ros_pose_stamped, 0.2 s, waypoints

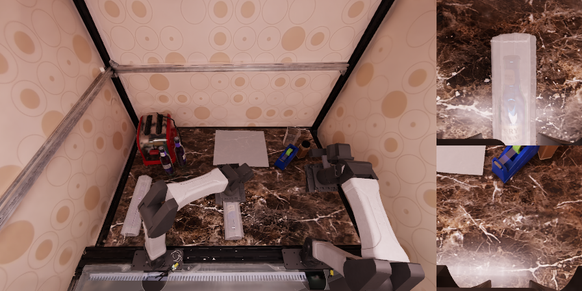R 204 -322 199, 41 1 -91, 3 -100 0, 50. L 202 5 85, 26 -4 -96, 3 -100 6, 74. Camera -125 62 876, 64 -1 -77, -1 -100 0
right_pose: {position: {x: 0.2042, y: -0.3221, z: 0.1986}, orientation: {x: -0.978, y: -0.013, z: -0.209, w: 0.000}}
right_gripper: {position: 0.0501}
left_pose: {position: {x: 0.2024, y: 0.0048, z: 0.0853}, orientation: {x: 0.991, y: 0.020, z: 0.132, w: 0.025}}
left_gripper: {position: 0.0739}

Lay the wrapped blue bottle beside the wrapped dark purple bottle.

right_pose: {position: {x: 0.2042, y: -0.3220, z: 0.1987}, orientation: {x: -0.978, y: -0.013, z: -0.209, w: 0.000}}
right_gripper: {position: 0.0498}
left_pose: {position: {x: 0.1986, y: -0.0002, z: 0.0564}, orientation: {x: 0.992, y: 0.022, z: 0.124, w: 0.017}}
left_gripper: {position: 0.0740}
